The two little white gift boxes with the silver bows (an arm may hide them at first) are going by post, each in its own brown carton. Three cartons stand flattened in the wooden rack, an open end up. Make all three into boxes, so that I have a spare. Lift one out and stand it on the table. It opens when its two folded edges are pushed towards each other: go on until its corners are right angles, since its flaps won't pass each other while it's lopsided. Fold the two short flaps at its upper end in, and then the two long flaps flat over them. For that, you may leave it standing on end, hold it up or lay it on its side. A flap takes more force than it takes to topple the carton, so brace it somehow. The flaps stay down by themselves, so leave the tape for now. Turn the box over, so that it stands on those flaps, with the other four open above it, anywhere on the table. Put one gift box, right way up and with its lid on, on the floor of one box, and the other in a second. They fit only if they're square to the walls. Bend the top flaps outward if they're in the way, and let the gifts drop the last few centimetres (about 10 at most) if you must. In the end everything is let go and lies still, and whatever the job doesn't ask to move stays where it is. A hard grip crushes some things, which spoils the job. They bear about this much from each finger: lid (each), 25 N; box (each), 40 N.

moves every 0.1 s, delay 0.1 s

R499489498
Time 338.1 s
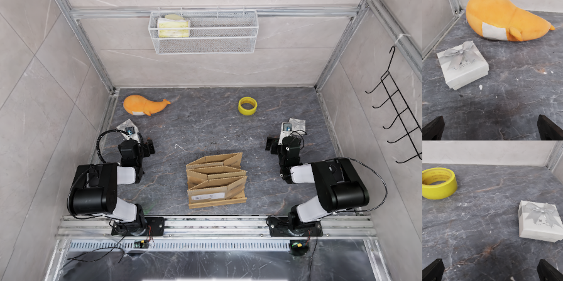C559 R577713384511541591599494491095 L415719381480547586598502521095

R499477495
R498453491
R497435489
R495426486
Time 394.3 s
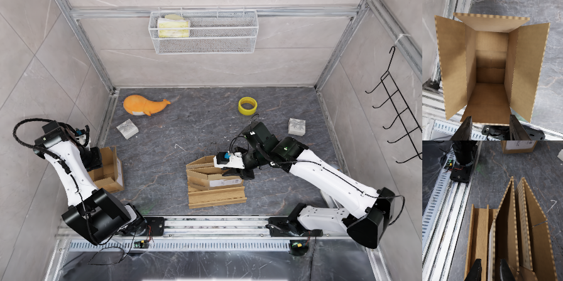C559 R507679324429570494486494599020 L393688334495599516594499533035

R477533506500504497500 L499501500500500500492
R480527506501504498500 L500501500500500500492
R484522507501504499500 L500501500500500500492
R490516507501504499500 L500501500500500500492
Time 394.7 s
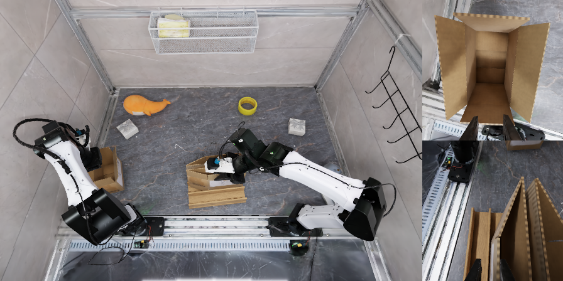C559 R501686324430571494486495599020 L393688334495599516594499533023

R495513506500504499500 L500501500500500500492
R498512505500504498500 L499501500500500500492
R499513504499503497500 L500501500500500500493
R500513503499503497495 L500500500500500500494
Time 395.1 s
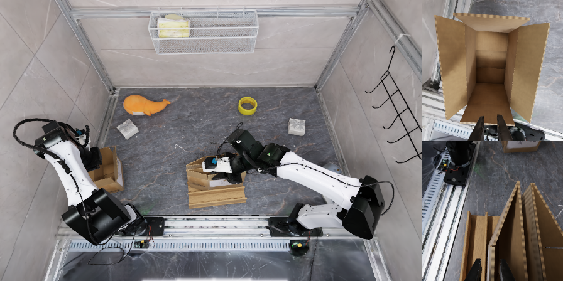C559 R500686325429570495487494599020 L393688334495599516594499533011

R499513502499502497495 L500501500500500500495
R500512502499502497492 L500501500500500500495
R500507501500501498493
R500491501500501500495 L506499507503504499500
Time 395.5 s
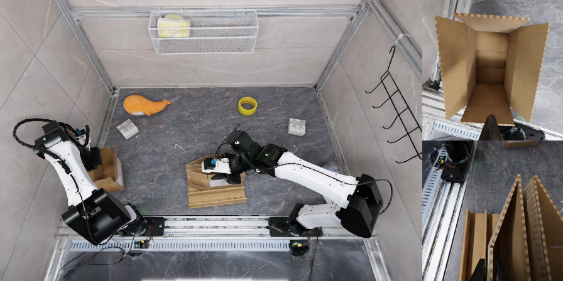C559 R500689326430572496489495599009 L393688334495599516594499533000

R500478500500500500495 L513498514506508497500
R500457500500500502495 L526496527512515494500
R499439499501500503500 L538494537516521491500
R500425495500500509500 L547493546520525488500
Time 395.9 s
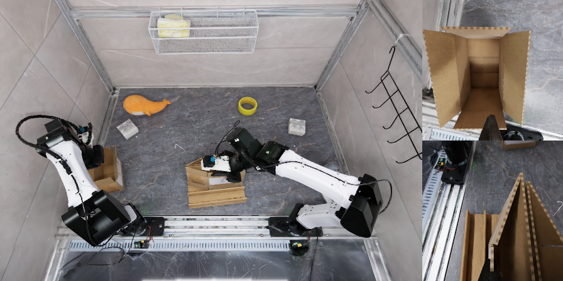C559 R499680327429571497490494599002 L398687340500597525597494522000

R503420490498499513500 L552493550522527486500
R506417486495499515500 L554493553524529485500
R506411484495498518500 L555492555525530485500
R506406487495498519500 L554492556526530485500
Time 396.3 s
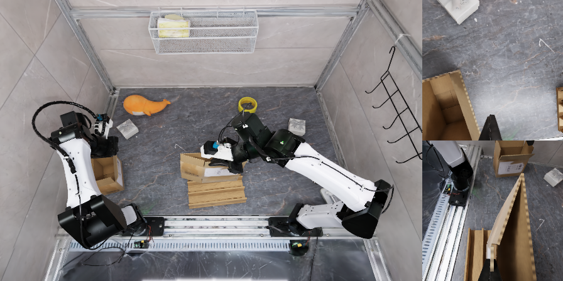C559 R498656326421561498491492599002 L414685354521588542598480492000

R506407488495498519500 L554493558526530484500
R505414501495501517500 L554496558527530484500
R503425515494504514500 L555497558527531484500
R501455542494511508500 L556501557528531485500
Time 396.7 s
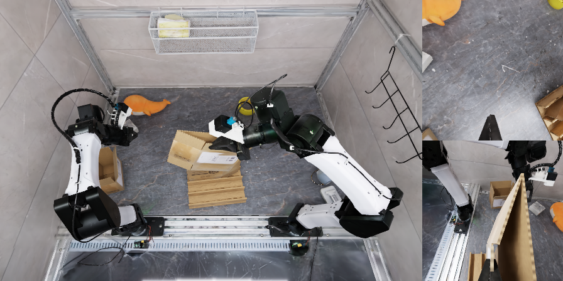C559 R499627327410543501496490599002 L430685370547573550587472459000

R500478561495516504500 L556503558529532485500
R501499571495519501500 L555506556530532485500
R500505575497520500500 L555506556531532484500
R501514572500518498500 L555505553532532484500
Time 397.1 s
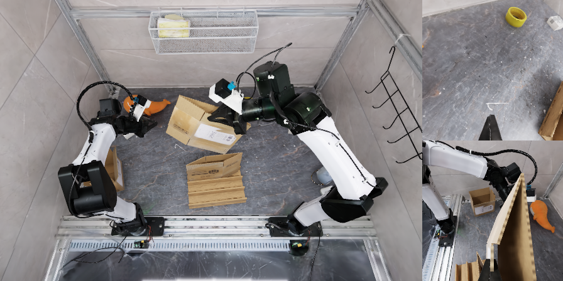C559 R498626349411544514515498599002 L446690387571553546566473430000

R502519568502516497500 L556502552532532484500
R504530559503512496500 L551496550532530485500
R504538554502510494500 L547490547532528485500
R504546550501508493500 L536488533527523488500
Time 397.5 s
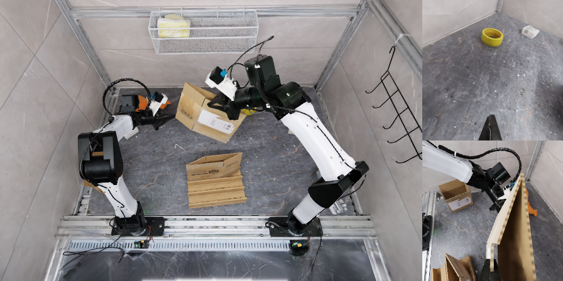C559 R498639368418551525529500596002 L462696403588533533540484410000

R503550550501506492500 L528490522521518490500
R503552550502505491500 L517491510514512493500
R504551550502505491500 L510493504510508495500
R504551550503505491500 L506496501506506496500
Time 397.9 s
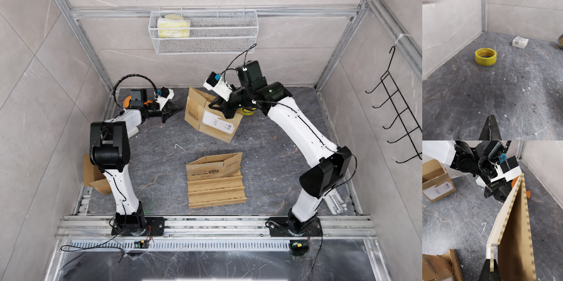C559 R498658382426561527536502593002 L468694408594522527528496404000

R505552549502505491500 L505499501504505497500
R505550548502505491500 L505501501503504498500
R506548546502505491500 L504502501502503498500
R505532539503503493500 L504502500501503499500
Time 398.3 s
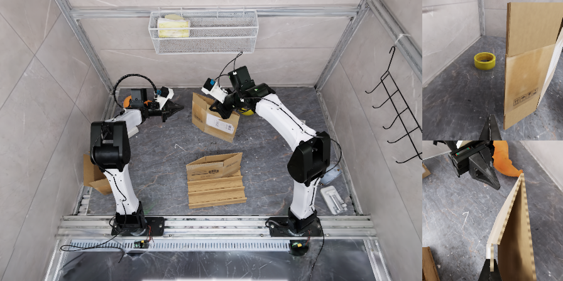C559 R498679394435571528542503591002 L468693409595520525526499403000

R504515533505502496500 L503501500
R503497523507501499500 L502500500
R503488515507500500500
R502487511506499501500 L500502498
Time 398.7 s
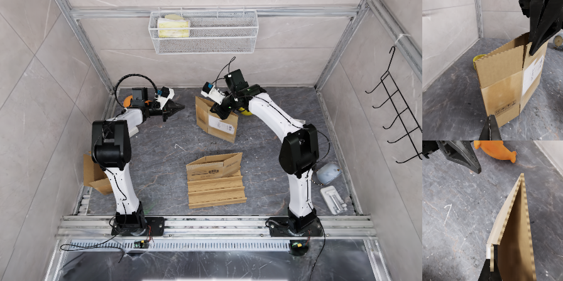C559 R499687400439574529544501590002 L469693409595519524524501403000

R502487509506499501500 L500503499
R502489508505499501500 L500502499
R502490508505499501500
R502490507504499501500
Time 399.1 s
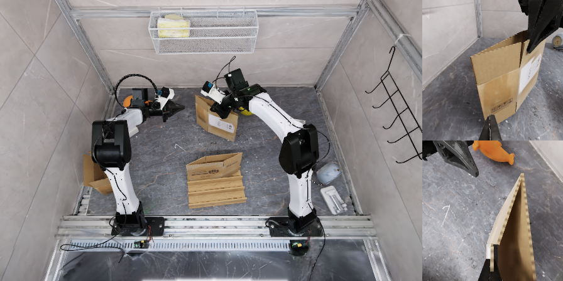C559 R499686401439573530544499590002 L469693409595519523524499403000

R502492506503500501500
R501496503
hold
hold
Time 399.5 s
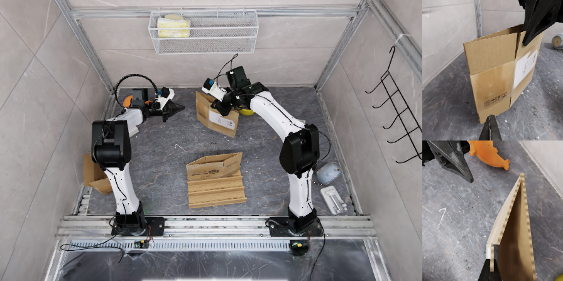C559 R500683403439572533544496590002 L469694409595519523524499403000

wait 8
L510503503
L521505506
L532509510
L537511513
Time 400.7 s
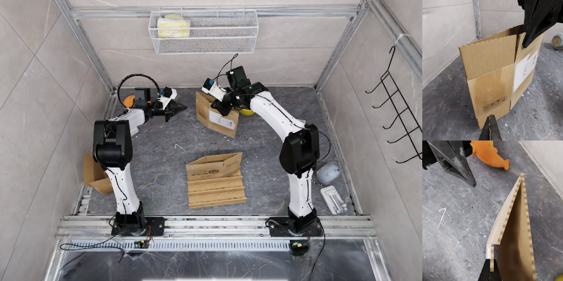C559 R500683403439572533544496590002 L475694409596519521522500402000

L530509517500497500500
L522503521501496500500
R499501499497499501500 L514497523502495499500
R499501499494499503500 L511494522503496499500
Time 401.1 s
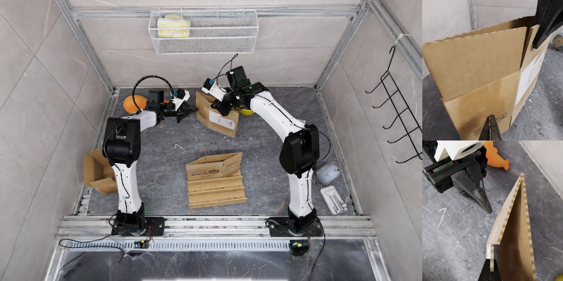C559 R500683403439572533544497590002 L485699412596520520521497402000

R499501499492499504500 L510496517502497499500
R500500498490500505500 L511499514502497500500
R500499496488500506500 L512500510502497500500
R498498494488499506500 L513500509
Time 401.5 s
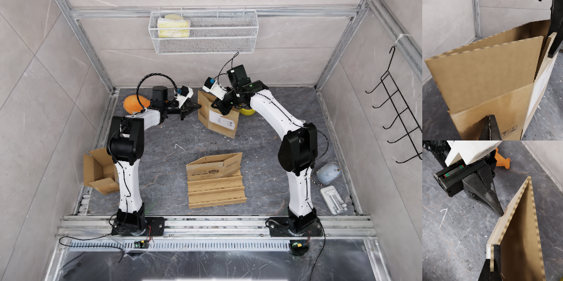C559 R500684404437572529544502590002 L487699415596520522522498403000

R496497493487499507500 L513500507
R496498493487499507500 L512501506
R496498493487499507500 L511501504
R497498493487498507500 L511502503
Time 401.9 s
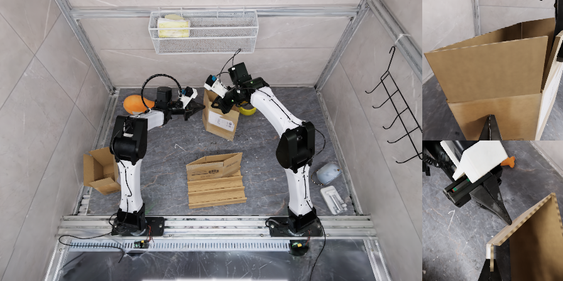C559 R500684404434571522544513589002 L492701415595520522523498403000

R497498492487498507500 L511503500
R497498491487498507500 L512505498
R497499491486499507500 L512507495
R497498491486499507500 L511508493
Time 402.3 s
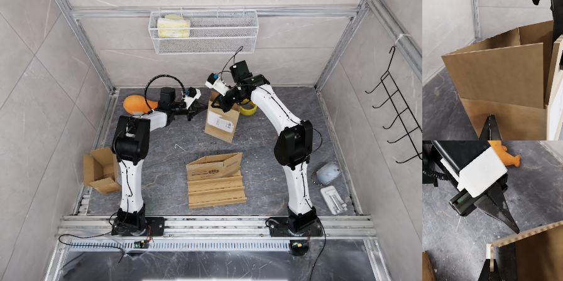C559 R500684404430570516543524587002 L496701414595519523523500403000

R497498492489499505500 L507506496
R498497493492499504500 L503503498
R498496494495499503500
R498497495496499503500
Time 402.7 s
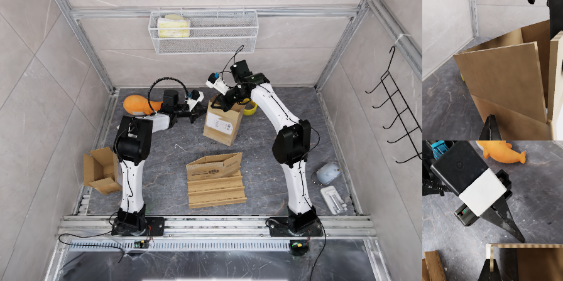C559 R500684404428569511542530585002 L498702413595520523523499403000

R499498496497499502500
R499498496497499502500
R499498497497499501500
hold
